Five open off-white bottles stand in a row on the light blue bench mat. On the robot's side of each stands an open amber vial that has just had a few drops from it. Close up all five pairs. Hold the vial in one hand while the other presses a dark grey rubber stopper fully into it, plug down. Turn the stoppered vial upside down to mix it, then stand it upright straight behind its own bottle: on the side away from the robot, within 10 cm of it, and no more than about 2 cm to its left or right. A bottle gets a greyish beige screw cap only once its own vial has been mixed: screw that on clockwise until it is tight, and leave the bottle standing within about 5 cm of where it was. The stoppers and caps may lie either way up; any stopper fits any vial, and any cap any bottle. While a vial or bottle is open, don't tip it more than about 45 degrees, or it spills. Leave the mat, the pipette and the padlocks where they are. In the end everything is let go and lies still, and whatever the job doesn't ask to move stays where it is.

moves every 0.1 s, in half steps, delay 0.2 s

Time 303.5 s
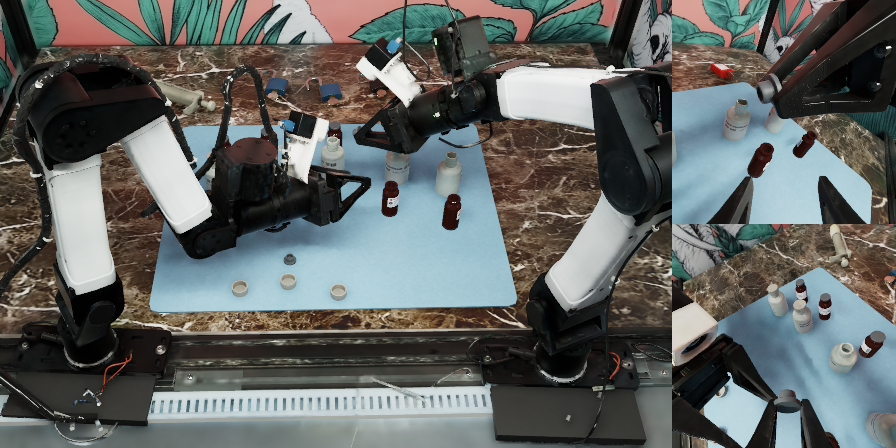C546 R512678464423558525548529583017 L512690454580519557560465428047

R561558482389598447490 L534524533541450536500
R564554477398602437490 L518516542529462521500
R569552470402604431490 L508512543517474511500
R565544475414602431490 L497506534511484502500
R562538480422598432490 L498502522506490499500
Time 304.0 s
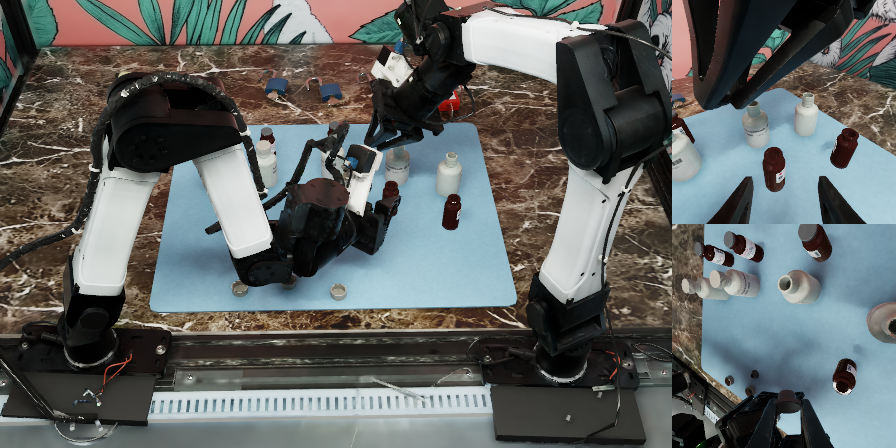C546 R517685467453587511588546515017 L521697456557519580581500442047

R555540476434584439490 L499500516503492495500
R545542470444572446490 L500500514500494496500
R539544456459548460490 L503502514500494496500
R532540454473528471490 L504502512500496496500
R527524461482512479490 L502504511500496496500
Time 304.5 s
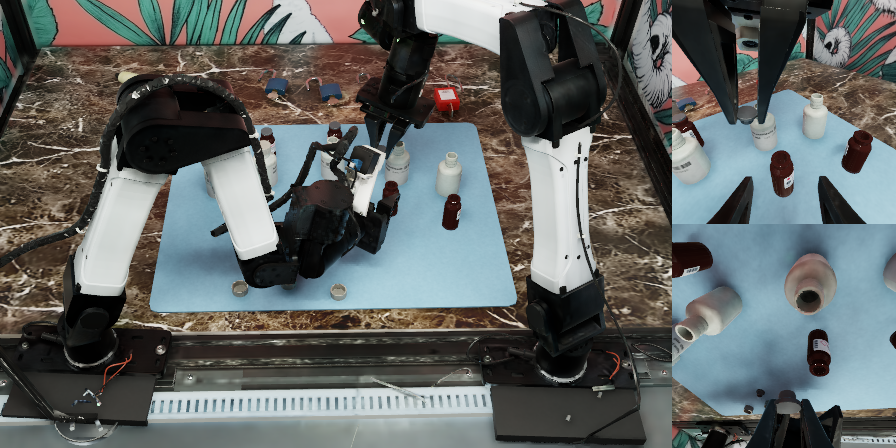C546 R520692470481598491588513454017 L521698457554518582583504445047

R529520466487506483490 L497504508
R527514472490502486490 L497500505
R529514473490500486490
R526512474490498486490
R526510474491498487490
